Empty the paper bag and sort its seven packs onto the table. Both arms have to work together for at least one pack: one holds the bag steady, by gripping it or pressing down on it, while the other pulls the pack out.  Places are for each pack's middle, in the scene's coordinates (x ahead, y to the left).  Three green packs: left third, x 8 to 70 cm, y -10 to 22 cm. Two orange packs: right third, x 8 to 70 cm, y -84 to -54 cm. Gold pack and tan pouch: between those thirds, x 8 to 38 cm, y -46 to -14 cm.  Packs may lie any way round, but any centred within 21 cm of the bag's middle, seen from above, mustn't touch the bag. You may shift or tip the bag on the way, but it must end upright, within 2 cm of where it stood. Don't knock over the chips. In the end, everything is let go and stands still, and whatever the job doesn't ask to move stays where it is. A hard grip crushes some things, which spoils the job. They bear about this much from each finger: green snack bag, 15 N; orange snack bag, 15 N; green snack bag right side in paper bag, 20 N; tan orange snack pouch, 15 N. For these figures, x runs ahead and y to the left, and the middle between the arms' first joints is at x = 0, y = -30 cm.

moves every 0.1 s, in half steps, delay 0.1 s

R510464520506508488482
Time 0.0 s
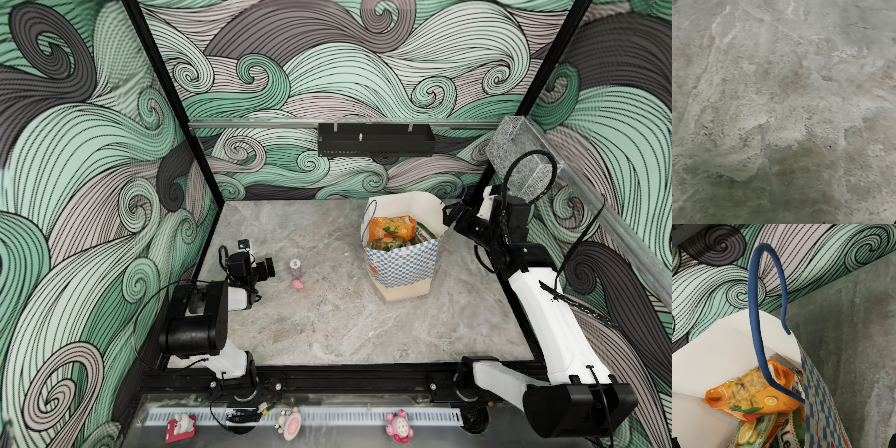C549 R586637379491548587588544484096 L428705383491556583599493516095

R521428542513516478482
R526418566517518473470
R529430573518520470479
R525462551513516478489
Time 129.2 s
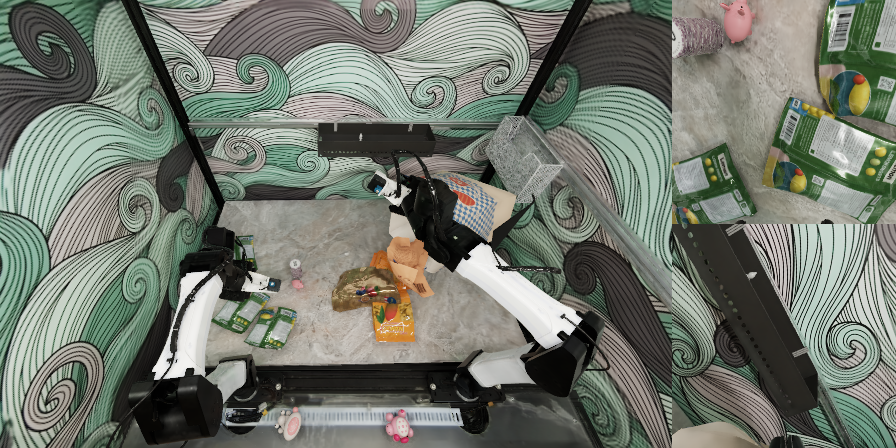C549 R542609389487506599545412512003 L440675344513594532486534407032

R502446486 L595500490508498470500
R501460484496496498497 L597506491504496465500
R498472487492494496497 L596506496506494464500
R497478485491494494497 L598502498507494462508
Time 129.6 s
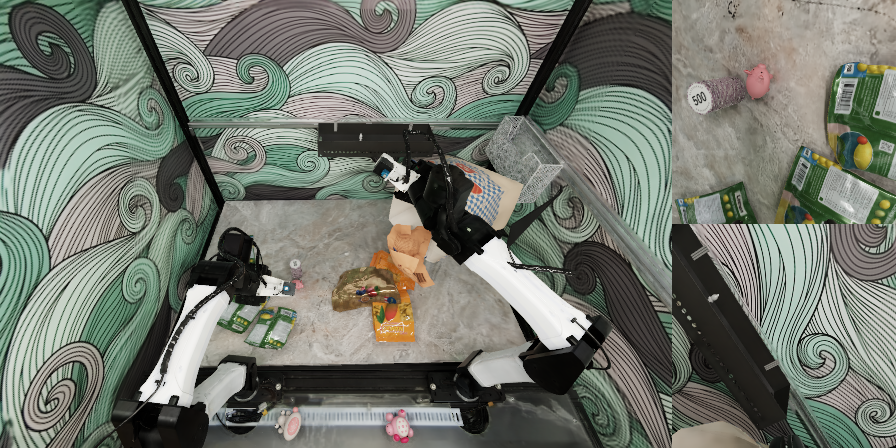C549 R543595387487500599549413507003 L454673341524590537487540409034

R495476484491492494497 L599500500509494461508
R496474481492492496497 L598496502509494461505
R498474477492492496497 L600494504509492461505
R498474477492492496497 L599492507510492463505
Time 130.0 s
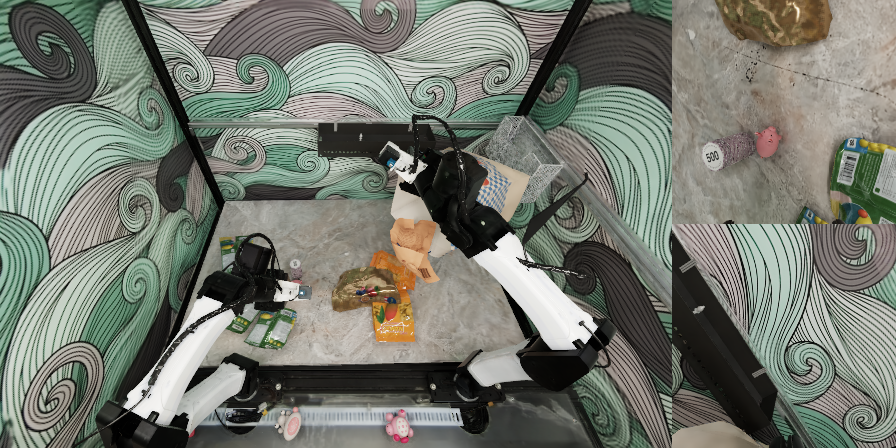C549 R544587385485499599549413507003 L468673339537584540493546411042

R496480478491492494497 L593492509511490465500
R495494484491492494497 L563492516510488473500
R491514491490494493497 L553492518510488476505
R489528498488496494497 L547490520509490479505
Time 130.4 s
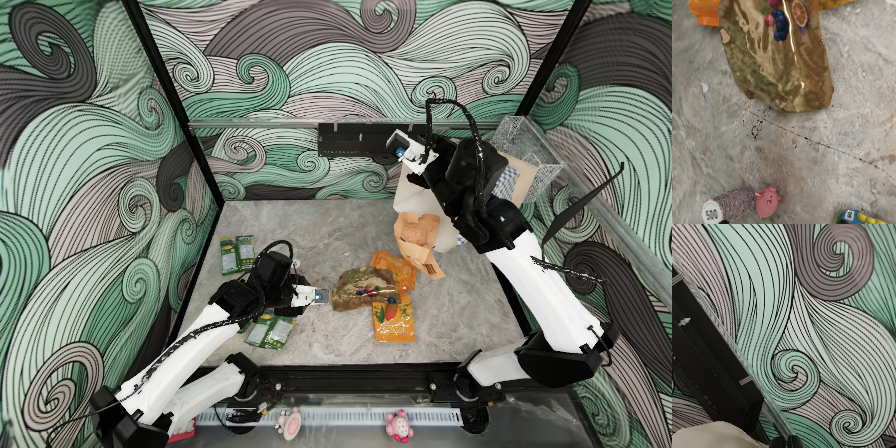C549 R545579381483497598550414506003 L481672337548577542500548412046

R490530500490496493497 L549494513510494480500
R490524500491496494497 L542496514510494483500
R493520498492496496497 L538498514509494486500
R494518499493496498497 L531496515508494487500
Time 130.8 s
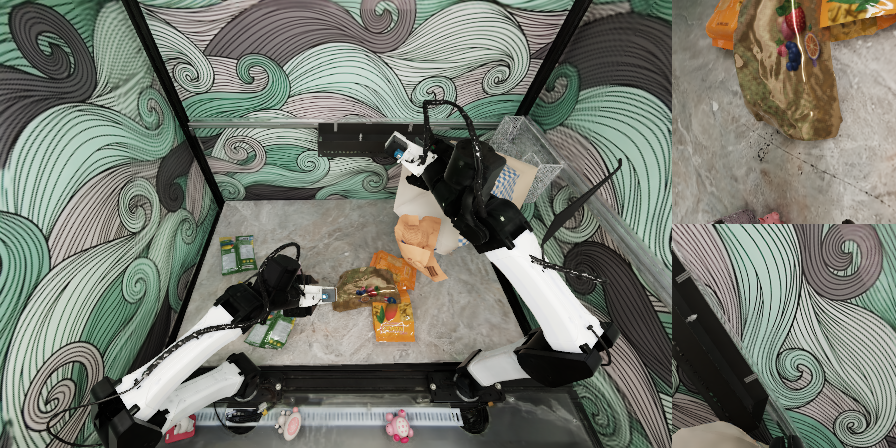C549 R544580381482500598549413509003 L487671337553572544504550413049

R494514499495498496497 L529496516508494487500
R496510498 L528500514507494490500
R497506500 L528502512507496490500
R500504500 L527504510506496491500
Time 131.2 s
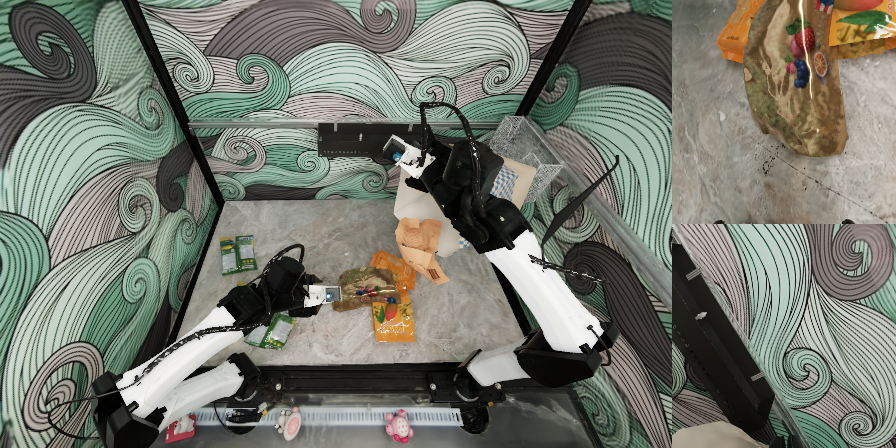C549 R543582381481502598547413511003 L490670337555569546508551414049

L519502513506496491500
L515502514505498494500
L511504512506498495500
L510504510505498496500
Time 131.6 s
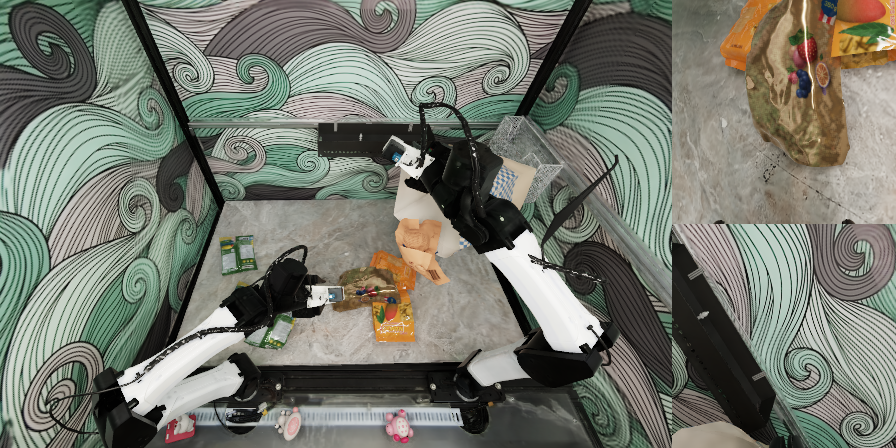C549 R543582381481503598547413512003 L492670337556568547509552415049

L508506511
L510506510
L509504509
L506500505
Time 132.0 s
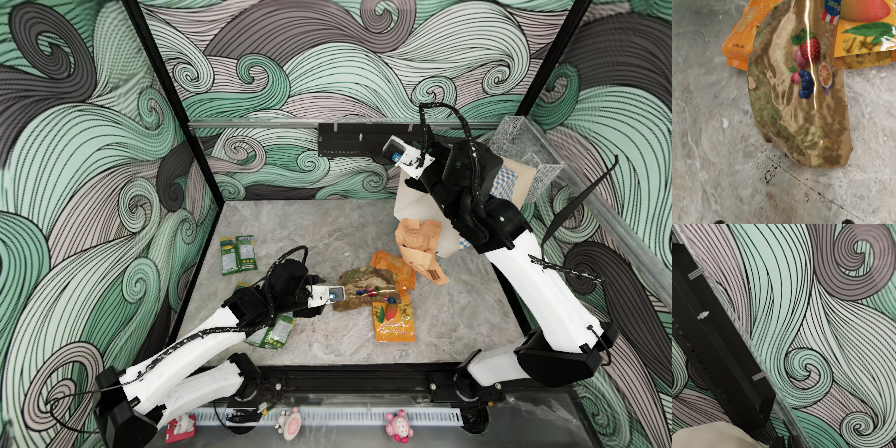C549 R543582381481503598547413512003 L493671338556567548510552415049

L504496505
L501496502
hold
hold
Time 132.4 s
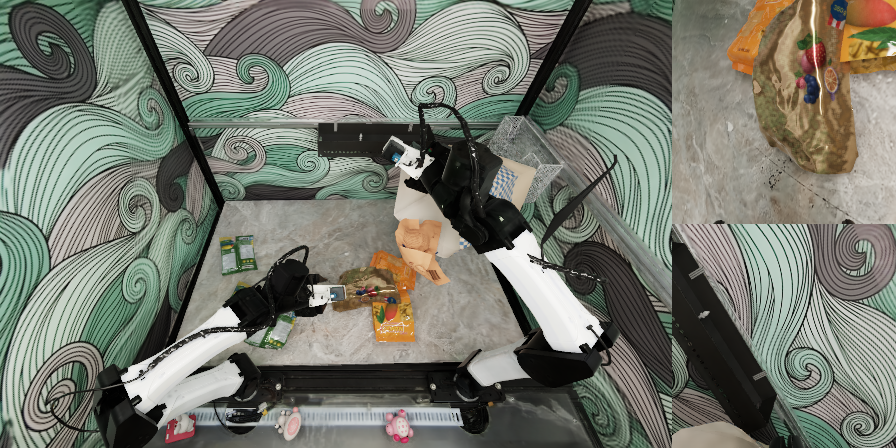C549 R543583381481503598547413512003 L493670339557566549511553416049

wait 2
L515512494
L529520492
L537524490
L524516500
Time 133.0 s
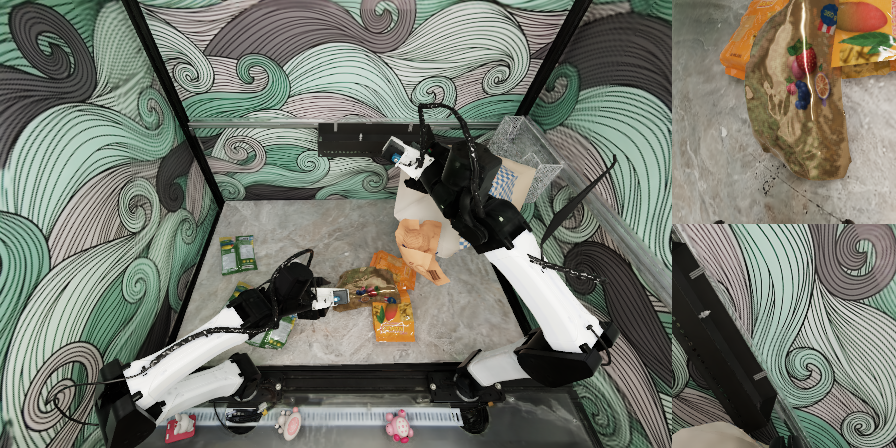C549 R543583381481503598547413512003 L496673337557566548509553416049

L521506505502496496500
L518502507502494496500
L520506503
L518508501
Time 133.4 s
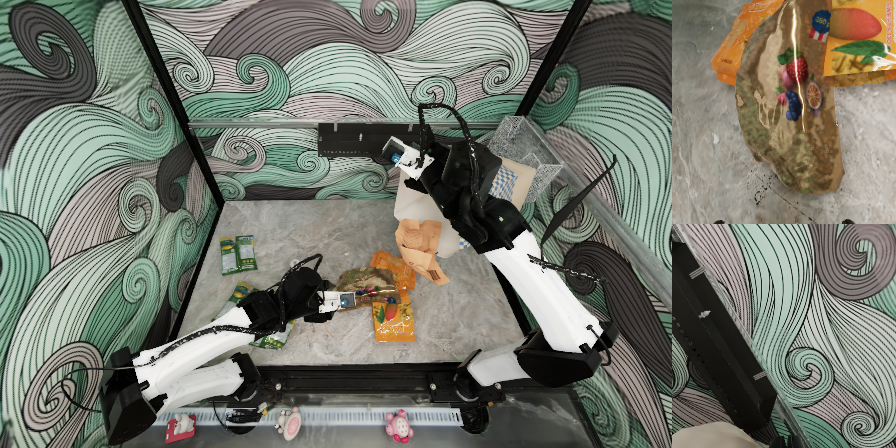C549 R543583381481503598547413512003 L500675336557566548510553416049

L516508501
L516508501
L516508501
L511506502
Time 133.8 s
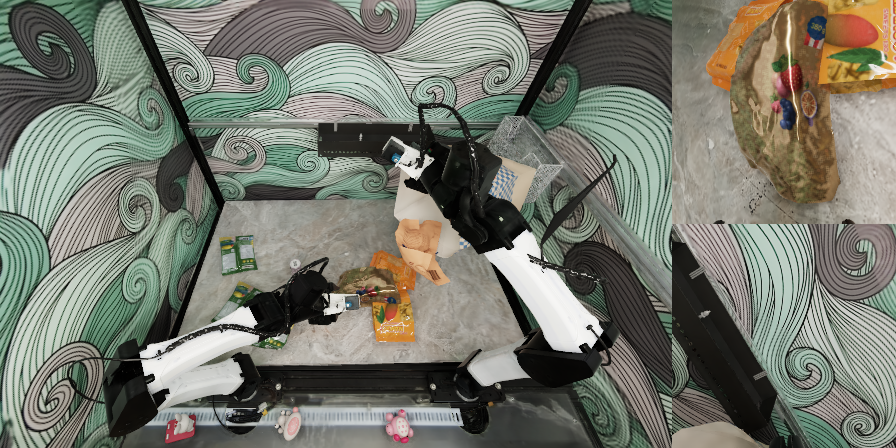C549 R543583381481503598547413512003 L502676336557566548510553416049

L507502502
L502500503
L502498503
hold
